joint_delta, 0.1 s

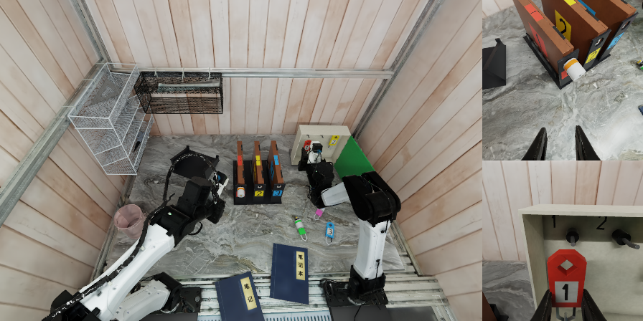R joints 12 121 50 72 10 -1, 528 -230 145, 100 1 0, 1 -100 2, 29. L joints -31 59 46 -31 2 3, 264 141 193, 59 -40 -70, -56 -83 -1, 27. Camera -106 90 878, 62 -3 -78, -4 -100 1

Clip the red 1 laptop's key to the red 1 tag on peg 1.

R494510523493501507471 L500500500500500500501
